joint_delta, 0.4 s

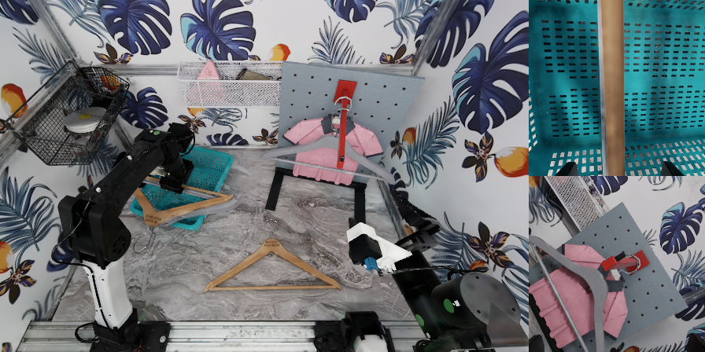R joints 2 22 61 -38 -13 -56, 165 -263 423, 97 25 2, 12 -55 83, 93. L joints -15 118 114 -77 -9 -89, 424 220 157, 20 12 -97, 95 -27 16, 53. Camera -55 -61 798, 63 0 -78, 0 -100 0

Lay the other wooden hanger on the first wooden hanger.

L504515503502501500501
